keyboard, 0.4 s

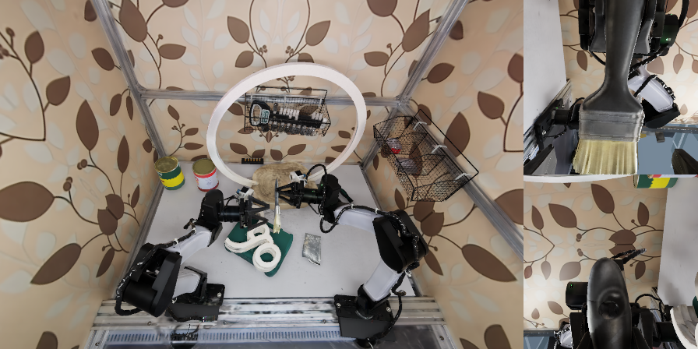R 93 662 490, -99 1 11, 1 100 -1, 25. L 39 663 394, 100 2 2, 2 -100 5, 84. Camera 909, 3 75 66, 100 -4 0

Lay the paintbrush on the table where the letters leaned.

R> x10
